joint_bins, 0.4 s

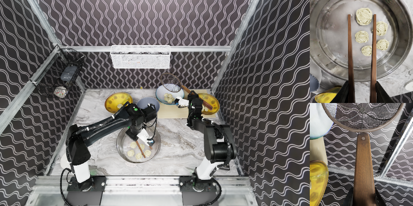R joints 2 97 47 45 11 -101, 496 -318 221, 98 -15 -8, 11 18 98, 27. L joints -54 108 100 -84 -7 73, 222 37 167, 8 10 -99, -80 60 -1, 40. Camera -124 -68 892, 63 0 -78, 0 -100 0

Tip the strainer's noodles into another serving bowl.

128 128 129 126 127 128 0 128 128 128 128 128 128 101
